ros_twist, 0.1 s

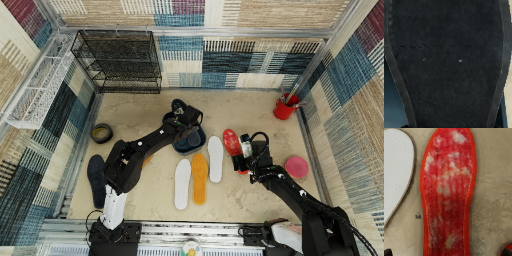R 317 -220 68, 59 19 -79, 31 -95 0, 86. L 464 31 79, 58 -6 -81, 34 -89 31, 64. Camera -19 -8 910, 49 2 -87, 2 -100 -1

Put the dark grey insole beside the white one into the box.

right_twist: {linear: {x: 0.017, y: 0.009, z: -0.053}, angular: {x: -0.01, y: 0.03, z: -0.01}}
right_gripper: {position: 0.086}
left_twist: {linear: {x: 0.001, y: 0.000, z: -0.019}, angular: {x: 0.00, y: 0.00, z: 0.00}}
left_gripper: {position: 0.058}
